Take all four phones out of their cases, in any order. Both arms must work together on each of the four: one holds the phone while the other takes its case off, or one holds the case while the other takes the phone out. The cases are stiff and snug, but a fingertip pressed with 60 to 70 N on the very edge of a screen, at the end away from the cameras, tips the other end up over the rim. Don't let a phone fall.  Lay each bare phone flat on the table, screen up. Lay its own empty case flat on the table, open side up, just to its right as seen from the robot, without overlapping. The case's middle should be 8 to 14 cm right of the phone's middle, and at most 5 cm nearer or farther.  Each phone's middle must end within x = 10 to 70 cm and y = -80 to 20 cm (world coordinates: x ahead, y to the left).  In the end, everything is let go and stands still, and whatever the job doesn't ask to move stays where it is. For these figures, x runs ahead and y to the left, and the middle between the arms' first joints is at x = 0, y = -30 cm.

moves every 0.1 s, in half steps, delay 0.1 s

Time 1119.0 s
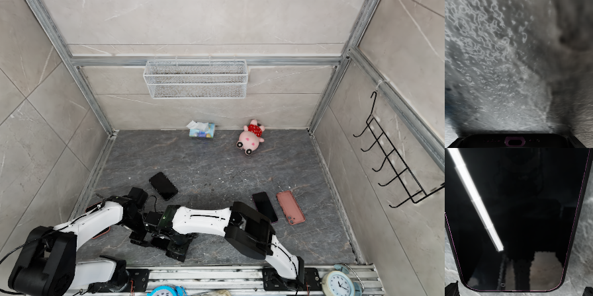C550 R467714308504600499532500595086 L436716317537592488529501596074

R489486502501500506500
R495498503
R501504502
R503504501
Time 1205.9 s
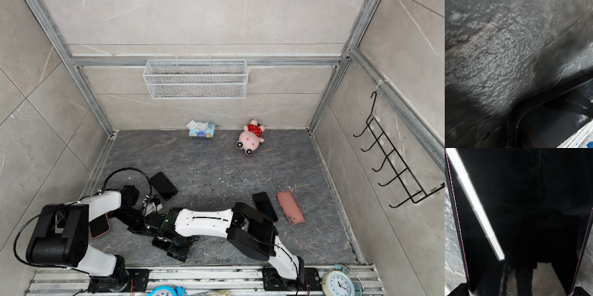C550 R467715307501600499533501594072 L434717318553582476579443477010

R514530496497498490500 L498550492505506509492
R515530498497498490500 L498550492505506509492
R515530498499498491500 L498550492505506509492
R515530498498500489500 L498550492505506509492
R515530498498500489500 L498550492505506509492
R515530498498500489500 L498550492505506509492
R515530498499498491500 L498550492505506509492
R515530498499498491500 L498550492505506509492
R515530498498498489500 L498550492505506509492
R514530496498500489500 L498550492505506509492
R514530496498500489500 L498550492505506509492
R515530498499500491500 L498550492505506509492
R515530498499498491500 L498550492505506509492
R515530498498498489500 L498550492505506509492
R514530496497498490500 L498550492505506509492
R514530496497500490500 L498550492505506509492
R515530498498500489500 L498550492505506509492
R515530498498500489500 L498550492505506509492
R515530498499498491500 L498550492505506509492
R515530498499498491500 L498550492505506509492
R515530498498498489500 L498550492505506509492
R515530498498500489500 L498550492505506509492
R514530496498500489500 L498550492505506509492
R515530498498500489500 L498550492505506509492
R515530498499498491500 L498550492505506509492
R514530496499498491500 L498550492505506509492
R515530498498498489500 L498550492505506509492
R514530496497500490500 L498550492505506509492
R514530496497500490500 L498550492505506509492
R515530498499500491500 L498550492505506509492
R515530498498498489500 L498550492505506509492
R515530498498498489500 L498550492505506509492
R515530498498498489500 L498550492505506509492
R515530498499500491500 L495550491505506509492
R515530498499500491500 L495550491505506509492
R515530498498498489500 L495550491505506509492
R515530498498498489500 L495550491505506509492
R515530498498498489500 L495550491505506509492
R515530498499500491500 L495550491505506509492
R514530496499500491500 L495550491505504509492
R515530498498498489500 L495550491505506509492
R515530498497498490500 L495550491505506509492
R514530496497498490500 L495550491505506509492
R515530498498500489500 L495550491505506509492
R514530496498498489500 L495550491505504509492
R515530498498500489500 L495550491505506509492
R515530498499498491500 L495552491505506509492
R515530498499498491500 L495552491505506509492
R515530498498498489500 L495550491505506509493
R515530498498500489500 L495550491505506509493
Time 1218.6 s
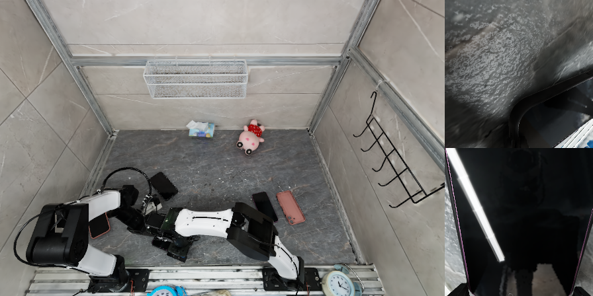C550 R467715307501600499533501594072 L434716318553581476578442476005

R515530498498498489500 L490552494504506511497
R515530498498498489500 L489554493504506511497
R515530498499498491500 L490554492504506511497
R515530498499500491500 L490554492504506511497
R515530498498500489500 L490554494504506511497
R515530498498498489500 L490554494504506511497
R514530496497498490495 L490554492505506513497
R514530496499498491495 L490554492505506513497
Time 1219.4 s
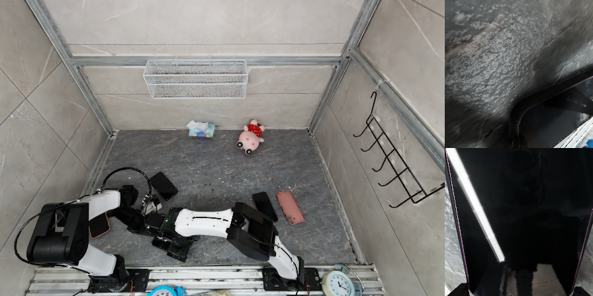C550 R467715307501600499533501594071 L434716318553581476578442477004

R515530498499500491495 L491554493507506512497
R515530498498500489508 L491554493507506512497
R515530498498498489500 L490554492505506513497
R515530498498498489500 L490554492505506513497
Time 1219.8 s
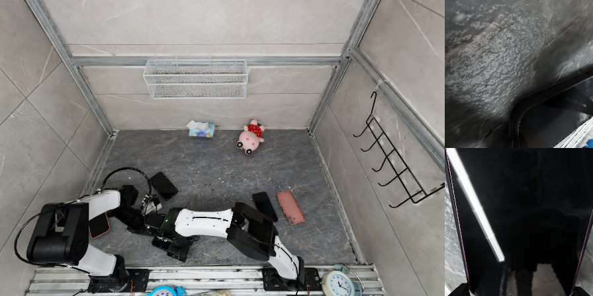C550 R467715307501600499533501594071 L434716318553581476578442477004

R515530498499498491500 L491554493507506512497
R515530498499500491500 L491554493507506512497
R515530498498500489500 L491554493507506512497
R515530498498498489500 L490554492505506513497
R514530496498498489500 L490554492505506513497
R515530498499498491500 L490554492505506513497
R514530496498500492500 L491554493507506512498
R515530498498500489505 L491554493507506512498
R515530498498500489500 L490554492505506513498
R515530498499498491500 L490554492505506513498
R515530498499498491500 L490554494507506512498
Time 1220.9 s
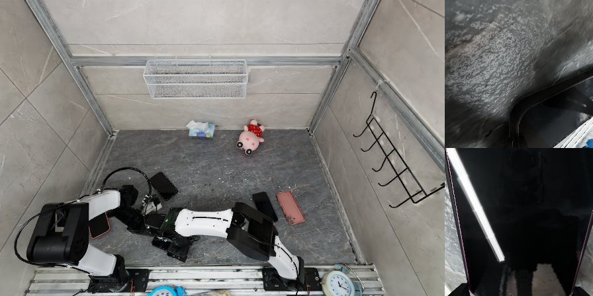C550 R467715307501600499533501594071 L434716318553581476578442477004

R515530498498498489500 L491554493505506513498
R515530498498500489500 L491554493505506513498
R515530498498500489500 L491554493507506512498
R515530498499500491500 L490554494507506512498
R515530498499498491500 L491554493505506513498
R515530498498498489500 L490554492505506513498
R514530496497498490500 L490554492505506513498
R514530496497500490500 L491554493507506512498
R515530498499500491500 L490554492505506513498
R515530498499500491490 L491554493505506513498
R515530498499498491490 L491554493507506512498
R515530498498498489490 L490554494507506512498
R515530498498498489490 L490554492505506513498
R515530498499500491490 L491554493507506512498
R515530498499500491490 L491554493505506513498
R515530498498500489490 L490554492505506513498
R515530498498498489490 L490554492505506513498
R515530498498498489490 L491554493507506512498
R515530498499498491490 L491554493505506513498
R515530498498500492490 L490554492505506513498
R515530498498500489490 L491554493507506512498
R515530498498500489490 L491554493505506513498
R515530498499498491490 L493540495505504509498
R515530498499498491490 L494526497504502507498
R515530498498498489490 L493526495502502508498
R515530498498500489490 L494532490500502507498
R515530498498500489490 L494532490500504507498
R515530498499498491490 L494532490500504507498
R515530498499498491490 L494532490500504507498
R515530498498498489490 L494532490500504507498
R514530496497500490490 L494532490500504507499
R514530496497500490490 L494532490500504507499
R515530498499498491490 L494532490500504507514
R515530498499498491490 L494532490500504507511
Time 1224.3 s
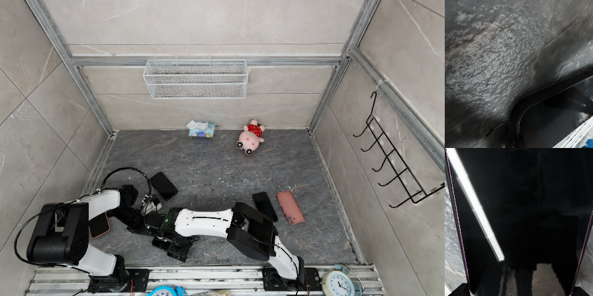C550 R467715307501600499533501594070 L433716318553581476578442477005

R515530498498498489490 L494532490500504507508
R515530498498500489490 L493530488500504507500
R515530498499500491490 L490530487501504509500
R515530498499500491490 L490530487501504509500
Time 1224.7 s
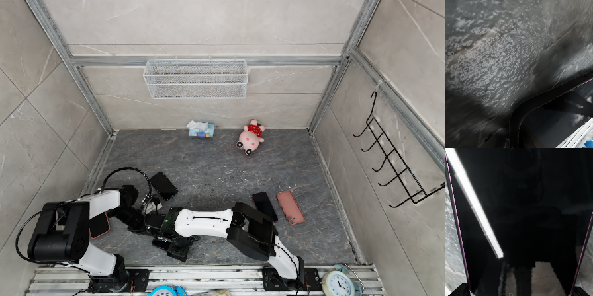C550 R467715307501600499533501594070 L434717319555580476577440478013

R515530498498498489490 L489530485501504509500
R515530498498498489490 L489530485500504512500
R515530498498498489490 L489530485500504512500
R514530496499500491490 L489530485500504512500
R515530498499500491490 L489530485502506511500
R515530498498498489490 L487530486502506511500
R514530496497498490490 L489530485502506511500
R514530496497498490490 L489530485502506511500
R515530498499500491490 L491512493500502504500
R515530498499498491490 L494494501500500500500
R515530503501498490489 L491486505507500508500
